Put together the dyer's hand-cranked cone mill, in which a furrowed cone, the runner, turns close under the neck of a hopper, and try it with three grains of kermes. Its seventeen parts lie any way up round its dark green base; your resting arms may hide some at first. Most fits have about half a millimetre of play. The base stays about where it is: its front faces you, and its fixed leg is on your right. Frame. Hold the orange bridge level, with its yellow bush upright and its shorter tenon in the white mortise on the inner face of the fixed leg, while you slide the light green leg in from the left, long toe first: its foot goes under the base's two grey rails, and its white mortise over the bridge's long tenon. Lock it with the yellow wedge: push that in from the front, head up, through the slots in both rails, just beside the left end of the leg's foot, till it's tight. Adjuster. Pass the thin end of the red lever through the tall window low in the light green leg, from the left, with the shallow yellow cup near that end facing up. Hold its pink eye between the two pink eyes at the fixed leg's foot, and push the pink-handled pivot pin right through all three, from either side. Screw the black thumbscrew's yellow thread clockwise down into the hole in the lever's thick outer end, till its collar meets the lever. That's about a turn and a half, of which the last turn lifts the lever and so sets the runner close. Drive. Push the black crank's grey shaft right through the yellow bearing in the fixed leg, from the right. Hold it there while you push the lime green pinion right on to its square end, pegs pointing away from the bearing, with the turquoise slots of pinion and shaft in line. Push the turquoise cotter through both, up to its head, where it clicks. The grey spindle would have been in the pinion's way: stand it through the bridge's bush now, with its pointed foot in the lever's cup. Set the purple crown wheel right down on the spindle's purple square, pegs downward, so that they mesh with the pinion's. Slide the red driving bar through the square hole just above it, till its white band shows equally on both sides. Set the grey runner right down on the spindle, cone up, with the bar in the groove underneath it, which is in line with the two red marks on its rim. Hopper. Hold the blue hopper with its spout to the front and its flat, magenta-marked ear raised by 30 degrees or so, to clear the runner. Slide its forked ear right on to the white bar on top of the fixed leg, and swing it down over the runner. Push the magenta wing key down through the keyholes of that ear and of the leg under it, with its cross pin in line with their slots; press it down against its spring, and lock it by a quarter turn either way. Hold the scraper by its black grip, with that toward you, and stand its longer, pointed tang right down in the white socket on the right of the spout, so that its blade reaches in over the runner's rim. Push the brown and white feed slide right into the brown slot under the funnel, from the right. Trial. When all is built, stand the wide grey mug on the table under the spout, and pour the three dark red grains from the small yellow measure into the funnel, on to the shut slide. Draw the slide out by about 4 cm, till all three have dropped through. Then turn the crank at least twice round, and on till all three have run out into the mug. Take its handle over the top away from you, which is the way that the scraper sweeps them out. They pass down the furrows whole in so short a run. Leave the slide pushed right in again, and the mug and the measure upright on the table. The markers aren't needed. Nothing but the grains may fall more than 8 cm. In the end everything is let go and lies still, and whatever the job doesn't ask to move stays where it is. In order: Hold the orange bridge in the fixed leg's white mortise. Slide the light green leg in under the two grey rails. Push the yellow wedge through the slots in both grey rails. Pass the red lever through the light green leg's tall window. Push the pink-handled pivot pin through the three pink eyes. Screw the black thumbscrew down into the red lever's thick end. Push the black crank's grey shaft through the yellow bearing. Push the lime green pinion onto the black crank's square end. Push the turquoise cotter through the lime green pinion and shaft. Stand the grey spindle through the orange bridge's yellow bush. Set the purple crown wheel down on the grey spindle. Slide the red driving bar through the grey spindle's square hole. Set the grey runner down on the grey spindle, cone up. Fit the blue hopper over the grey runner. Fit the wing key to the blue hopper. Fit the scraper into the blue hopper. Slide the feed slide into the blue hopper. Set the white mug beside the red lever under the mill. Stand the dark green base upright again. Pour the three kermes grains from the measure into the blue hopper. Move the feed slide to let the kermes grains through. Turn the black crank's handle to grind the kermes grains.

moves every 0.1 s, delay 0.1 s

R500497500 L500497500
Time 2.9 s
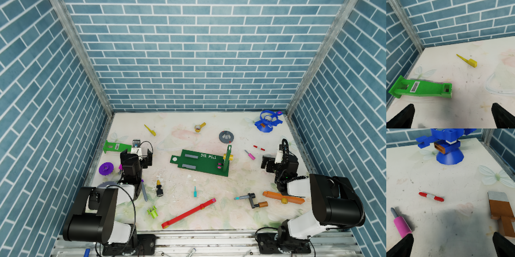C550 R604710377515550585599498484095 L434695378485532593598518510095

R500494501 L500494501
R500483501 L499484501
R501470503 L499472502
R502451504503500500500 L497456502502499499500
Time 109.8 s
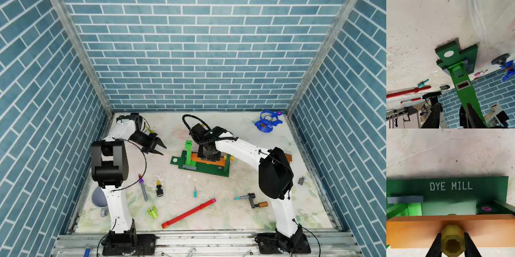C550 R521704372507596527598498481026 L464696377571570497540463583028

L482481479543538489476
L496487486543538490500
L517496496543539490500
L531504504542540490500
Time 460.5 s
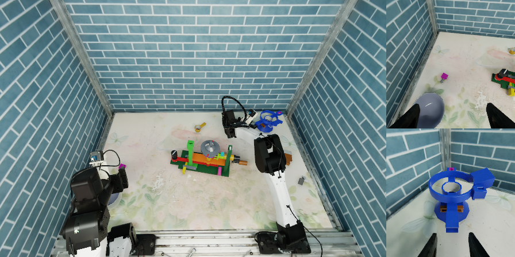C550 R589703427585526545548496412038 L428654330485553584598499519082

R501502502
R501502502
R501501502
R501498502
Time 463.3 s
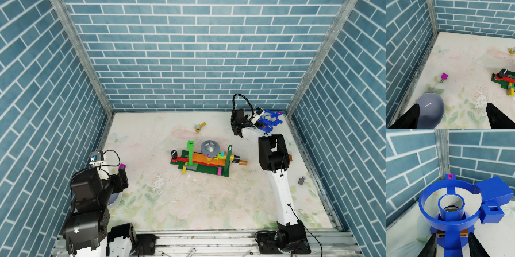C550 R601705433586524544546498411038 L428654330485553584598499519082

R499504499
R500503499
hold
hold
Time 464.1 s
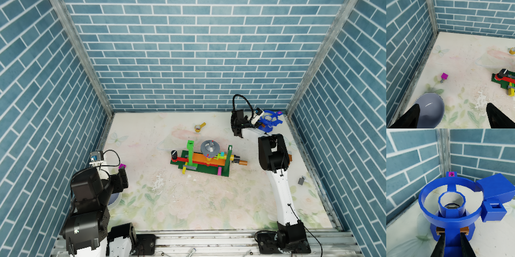C550 R601706433586525545547498412018 L428654330485553584598499519082

R500500499499500500483
hold
R500496499
R500492499
R500486498
R500480498
R497472498
R495465498
R489454499499497499490
R485444500500495499490
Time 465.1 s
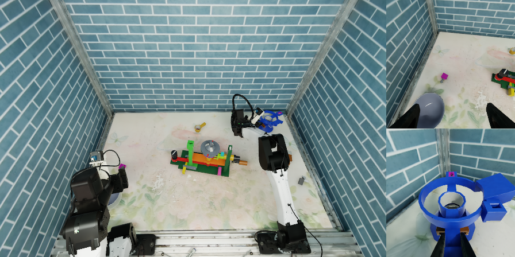C550 R601706433586526544547496412018 L428654330485553584598499519082

R471430498498489497490
R456418496498484495490
R440409491496478492490
R431405488495474489490
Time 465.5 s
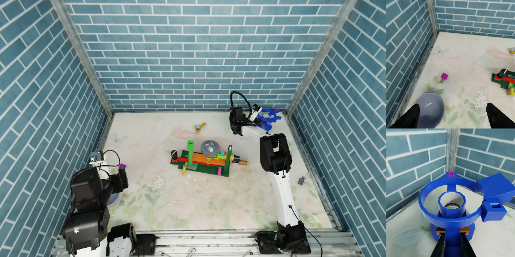C550 R594698431582528550556485418018 L428654330485553584598499519082

R430407482495472487490
R432409478496471485490
R436412473497470482490
R437413470498470481490
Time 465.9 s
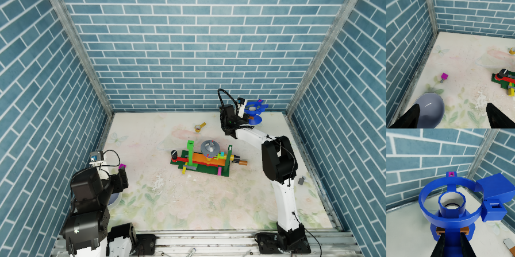C550 R572681425567527569574465442018 L428654330485553584598499519082

R437416469499469478490 L503496507501501498460
R435417469500469476490 L505492515503502496460
R434422470501469472490 L510484531506505491462
R434426470501470469490 L516475544510508488483
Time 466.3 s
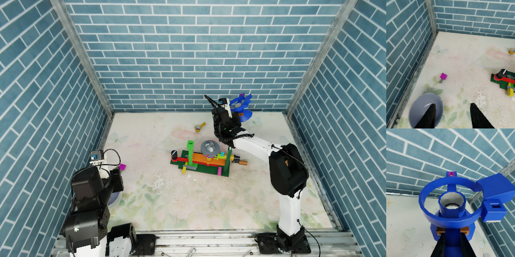C550 R551667415547523585576440474018 L428654332486553584598497518039

R435430468503471467490 L526467558513513483490
R438430466505472467490 L534462567516517479500
R444431464508474469490 L541460571517520476500
R450429464511475471490 L547460571518522475500
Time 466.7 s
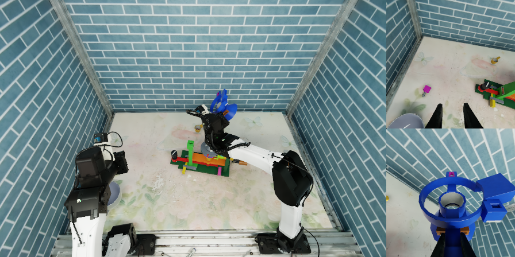C550 R529659406525518595552414503018 L434650348503550587598481508027

R459435465514478477490 L554462569517524474500
R465440466516481481490 L558462566517525473500
R473451468518483488490 L562467562515527472500
R478458469520485494490 L565471558514529472500
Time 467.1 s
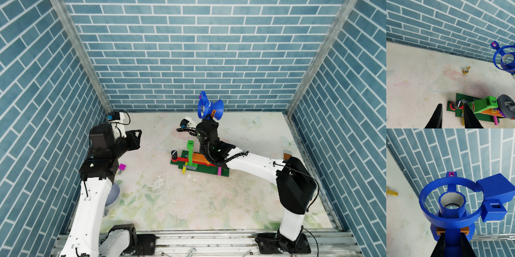C550 R515654396506512599520403511018 L448648371532541586589457487027

R485463467522486499490 L569476550512531472500
R489461466524487503490 L572481545511533472500
R493456466525488507490 L574491533508535473500
R496450468525489509490 L574498524506537475500
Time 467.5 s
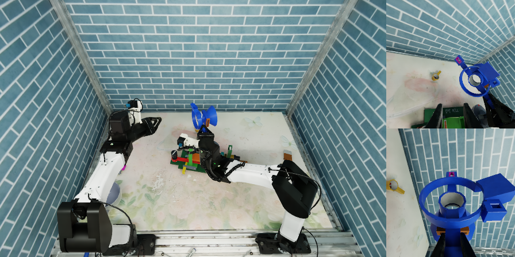C550 R510663387494506600501400506018 L467652389562526574568435466026

R499447475522491512490 L567502511505535479500
R501449481519494512490 L559503502504533482500
R500447487517495514490 L543497494505526486500
R499446489515496515490 L530492491505520490500
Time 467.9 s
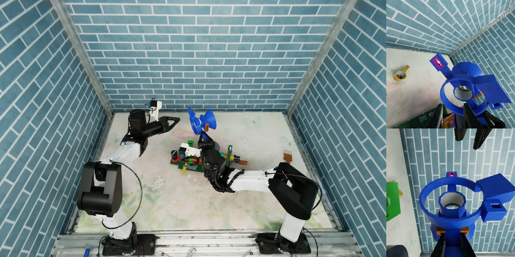C550 R510664382487499599496400498018 L484660395583515554544423454026

R498448490513496514490 L517486491506513494500
R498452491511496513490 L511485493506508496500
R498454491510496513490 L508488495504506498500
R498455491510496513490 L507493496503505499500
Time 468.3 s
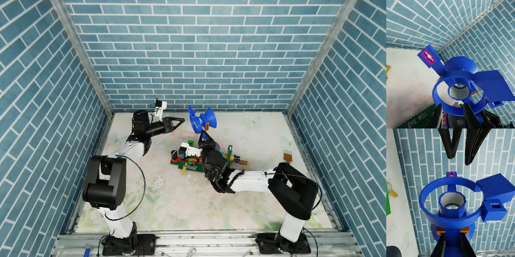C550 R510662381486495599497400494018 L490659394590506543531421447026

R499457492510497513490 L506495496502504499500
R500467495508498510490 L506496497501504499500
R500479498505499507490 L505497498501503499500
R499490500503500503490 L503498499
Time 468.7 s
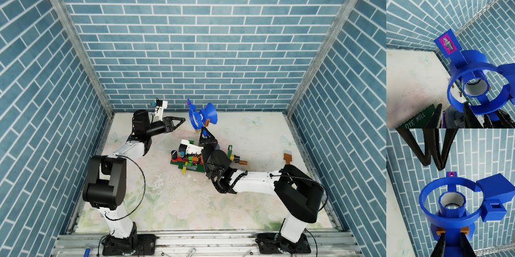C550 R510653379484486598507401487018 L491658393591505541529422444026

R499495501
R498497501
R498498501
R498500501
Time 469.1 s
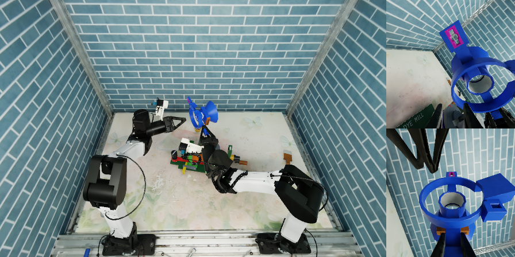C550 R510651379485484597509402485018 L492658393592504539528422444026

R499503501
R499504501
R499504501
R499504501
R499504501
R499504501
R499504501
R499504501
R499504501
R499504501
R499504501
R499504501
R500503501
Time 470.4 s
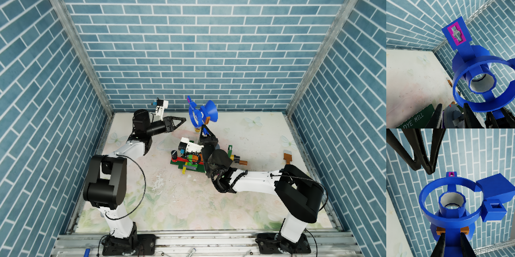C550 R510650379485483597509402485018 L492658393592504539528422444026

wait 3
L502501501
L504501502
L509501505
L513501507
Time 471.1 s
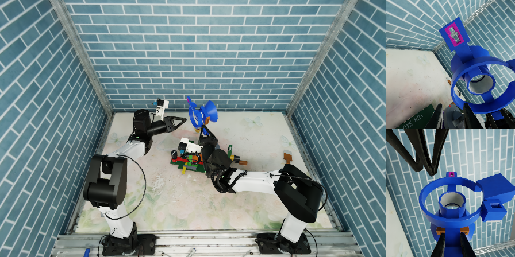C550 R510650379485484597509402485018 L492658393592504539527422444026

L516501509
L517501509
L515501509
L512501508
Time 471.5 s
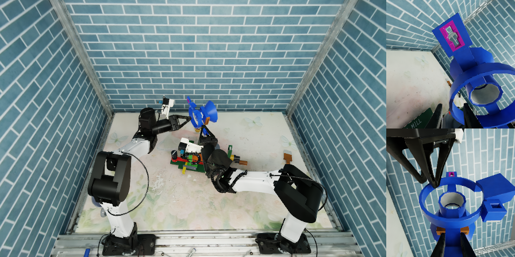C550 R509651379485484597509402485018 L498658395592504538527422443026

L508501506
L505502505
L502502503
L500502502
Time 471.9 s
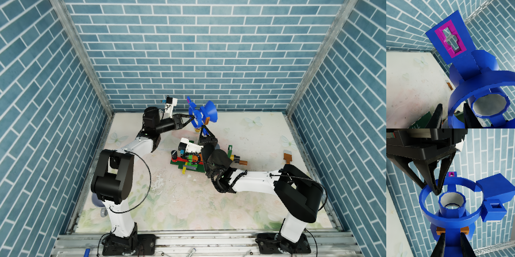C550 R509651379485484597509401485018 L501658397592504539527422443026

L499502501
L499502501
hold
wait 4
L500501500500500500474
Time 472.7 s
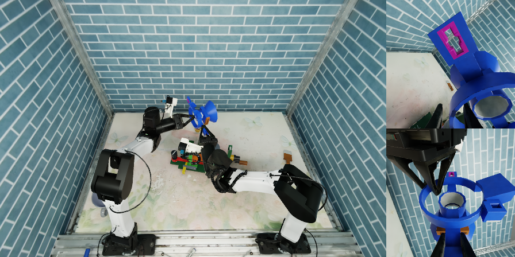C550 R509651379485484597509401485018 L501658397592504539528422443026

L500501500500500500474
L500501500500500500490
L500500499500501500495
L500500499500501500495
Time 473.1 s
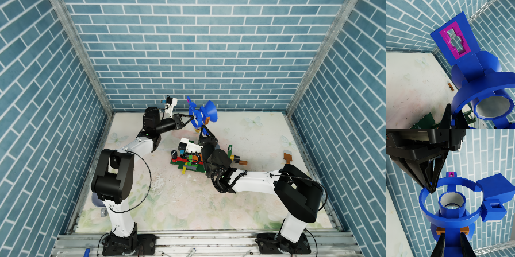C550 R509651379485484597509402485018 L501658397592504540528423443006

L500500499500501500495
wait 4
R500500500500500500529
R500500499500500500529
R500500499500500501524
L500495499
L500492500
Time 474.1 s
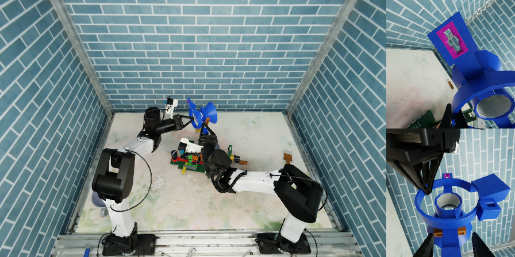C550 R509651379484484597509402485045 L501660397592506539528421445006

L500492500503499499495
L500493500
L499493500503499499495
L499493500503499499495
R501502496 L499494500
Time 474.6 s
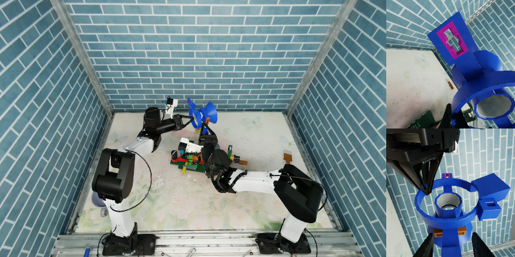C550 R509650379484483597509402485045 L501660397592505538527421445006

R502503491 L499495500
R503504486 L499497500
R504506482 L499497500
R506504483
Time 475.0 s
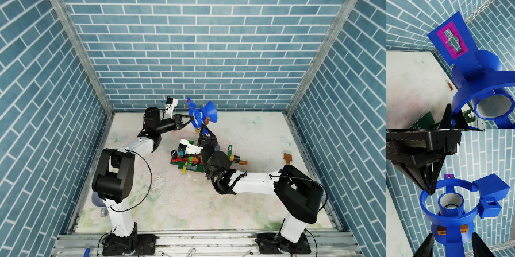C550 R509651377483483597510402485045 L501659397592504539527422443006

R507501485
R508501488
R507502490
R507503491499502498500
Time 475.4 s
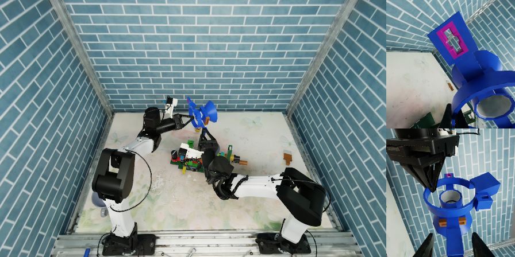C550 R509651373483483597511402485045 L501659397592504539527422444006

R506504490499502497500
R506504489499502497500
R506504492499502497500
R505504495499502497500 L500502499
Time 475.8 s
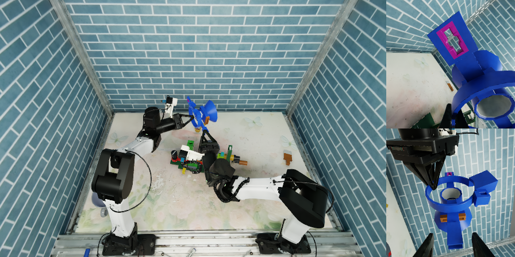C550 R510651371484483597512402485045 L501658397592504539527422443006

R505504497499502497500 L500503500
R505504497499502497500 L500503500
R505504497499501497500 L500502500
R504504497500501497500 L500502500
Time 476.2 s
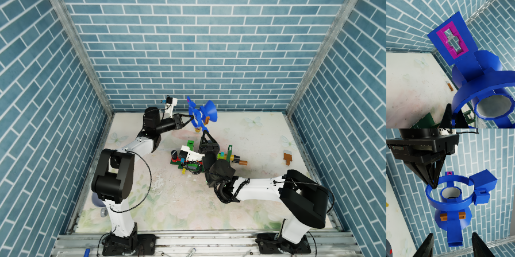C550 R510651370484483597512402485045 L501658397592503539527422443006

R503504498500501497500 L500502500
R501503499
R500502500
hold
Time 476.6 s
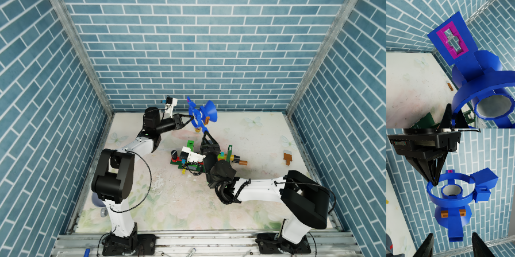C550 R511652369485484597509402485046 L501658397592504539527422443006

hold
R495496500498498502494
R490492500497496503494
R483483498493492506500
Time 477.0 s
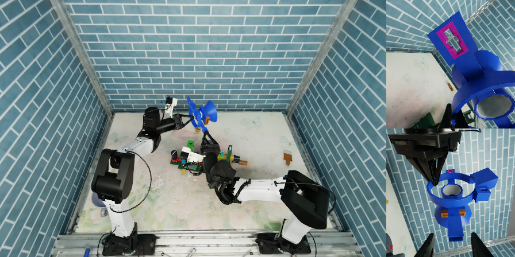C550 R511652369484484598509401485042 L501658397592504539527422443006

R478473497491489509500
R476463491486486512500
R478464487482484512500
R484470480478484511500
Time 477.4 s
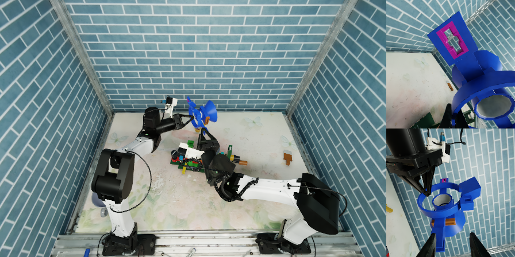C550 R508645368480488597517402491040 L501658397592504539527422443006

R491478476474484510500
R501486470471486508500 L501499492500501500495
R510489466469487508500 L502498485501503500495
R523497461467488509500 L505491469505505500495
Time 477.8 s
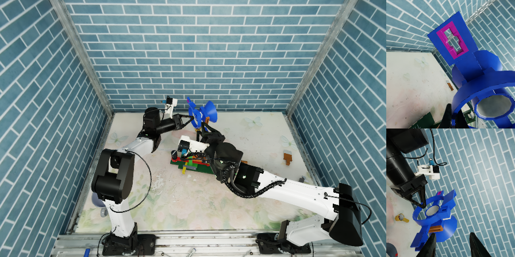C550 R506630362467500594532406511040 L501659397592504539527422444006

R533505457465489511500 L509481456510507499495
R542515452463488516500 L512473439516510498495
R547520448462488521500 L514470430521512497495
R547526443460487525500 L514472426523513496495
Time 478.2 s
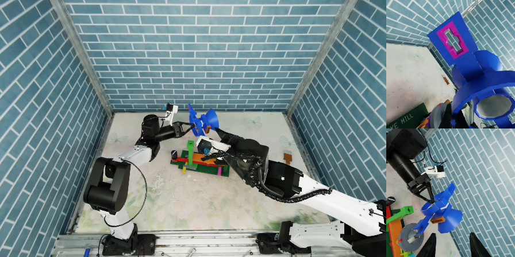C550 R517624347452520586544421543040 L502658383594503535524423441006

R546533439458487526500 L515475426524513496495
R536541443458488523500 L521477430525514495495
R527542446459488520500 L526477434526514493495
R515536459467491514500 L528477443525513492495
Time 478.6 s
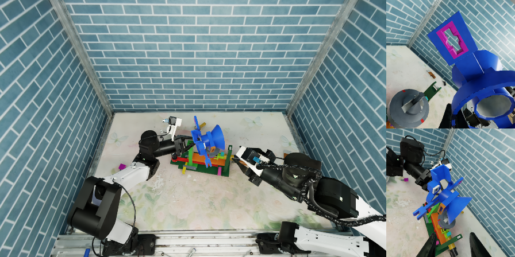C550 R534627329435527571556454569040 L507652359598494521512435425006

R509527470474493509500 L526479451524511492495
R501521483482496504500 L517481466519507493495
R498516491488497501500 L510484479515504494495
R498513496491499499500 L504489491510501495495
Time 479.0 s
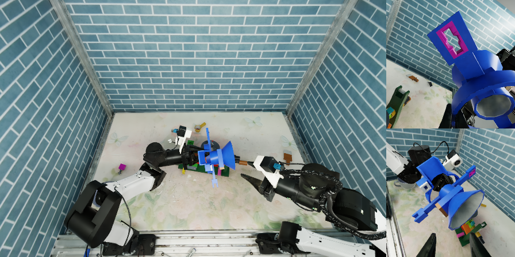C550 R538631321427531561555475579040 L515649344599486506497448415005

R498510498494499498500 L502493497506499497495
R498509500495500498500 L501497500504499498495
R498508500495500498500
R499507501496500498500 L501500502
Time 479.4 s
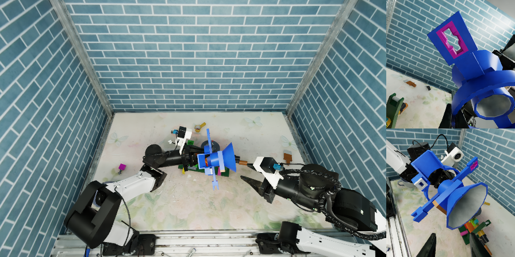C550 R538633320426533558555479581040 L516646342598482503494454411005

R499505501497500499500 L501501502
R499502501 L502502502
L502503502
L501503503
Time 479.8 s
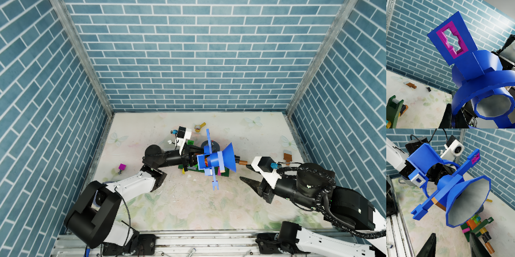C550 R538635320426536557554481582040 L516645341598481502494456410005

L501503504
L501503503
L501503503
L500501501
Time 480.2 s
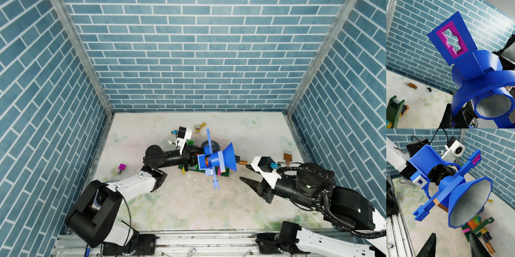C550 R538635320426536557554481582040 L516646342598481503494456410005

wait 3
R498499500
R495500501
R490501504499501500500
R486502507498502500500
R483502509
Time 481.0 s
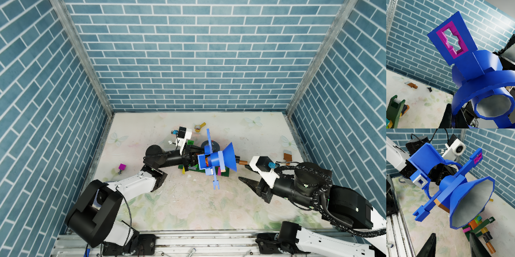C550 R537636320427537557554481582040 L516646342598481504495456410005

R483500510499502502500
R486496510501503504500
R489496510501503504500
R492496508502502504500
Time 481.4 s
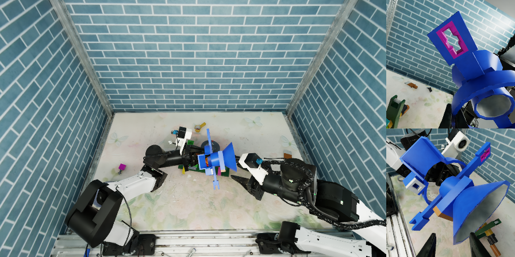C550 R532639323428541556554483582040 L516646342598481504495456410005

R494497506502502503500
R496497503502501503500
R497497502
R499498502
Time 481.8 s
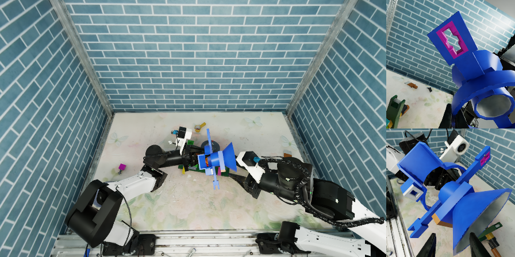C550 R530638324428540557555484582040 L516646342598481504495456410005

R499498502
R499498502
R499498501
hold
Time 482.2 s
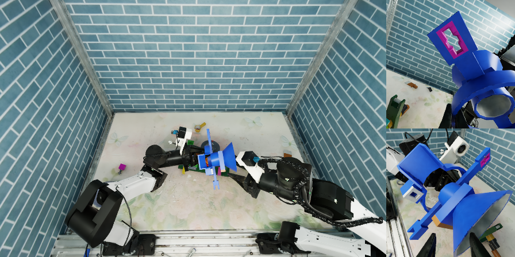C550 R530638325427539557555484582040 L516646342598481504495456411005

hold
hold
hold
R500501500500500499460
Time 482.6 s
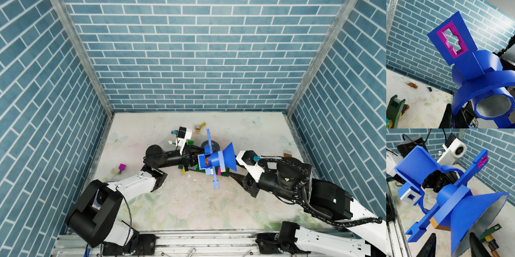C550 R530638325428538558557484581040 L516646342598481504495455411005

R500501500500500499460
R500501499500499499482
hold
hold
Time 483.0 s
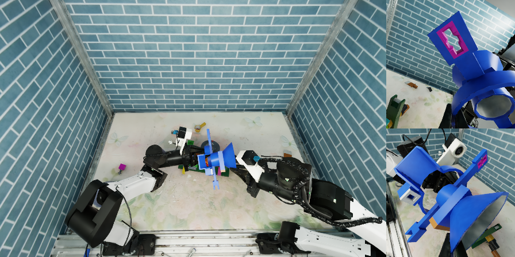C550 R530638325428538558557484581005 L516646342598481504495456411005

hold
L500500500500500500521
L500500500500500500521
L500500500500500500517
R500497501
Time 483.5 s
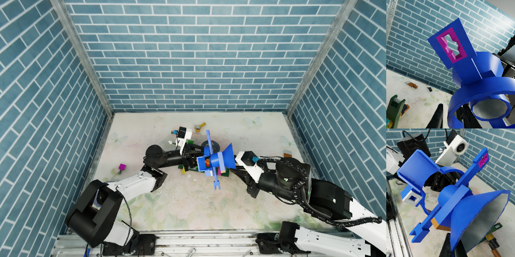C550 R530639325428539557556484581005 L516646342598481504495455411025

R499495501
R499494500
R499494500
R499494500
R499494500 L495501501
R499494500 L490502502
R500495501 L485503500
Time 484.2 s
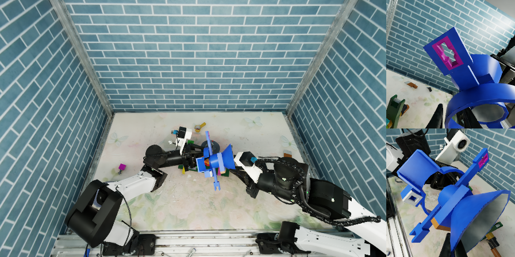C550 R529640325429541557555483582005 L516646342598481504495455411025

R500495501 L483504498
R499495500 L484504496
R500496500 L487504495
R500497500 L489504496
